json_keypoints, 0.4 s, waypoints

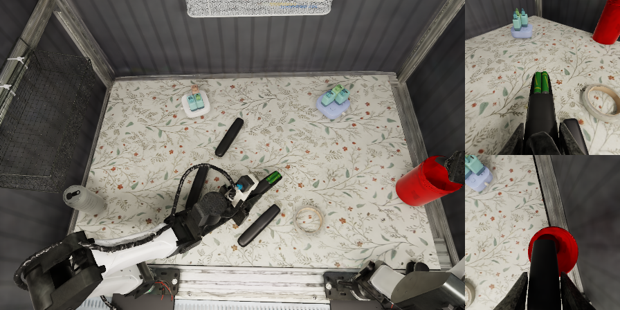R 258 -486 251, 52 -14 -85, -22 -97 3, 32. L 232 -10 124, 58 -71 -41, -77 -63 0, 33. Camera -1 -3 868, 42 7 -90, 2 -100 -6
{"right": {"points": [196.5, -468.9, 352.5, 264.2, -460.3, 250.4, 252.6, -511.0, 251.7]}, "left": {"points": [162.9, 74.9, 172.5, 211.9, -26.6, 123.6, 252.8, 6.8, 123.8]}}

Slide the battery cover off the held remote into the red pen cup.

{"right": {"points": [208.0, -471.0, 348.4, 262.8, -494.2, 243.8, 255.5, -512.7, 246.0]}, "left": {"points": [162.6, 76.1, 171.3, 223.6, -15.1, 121.7, 239.2, -2.6, 121.7]}}
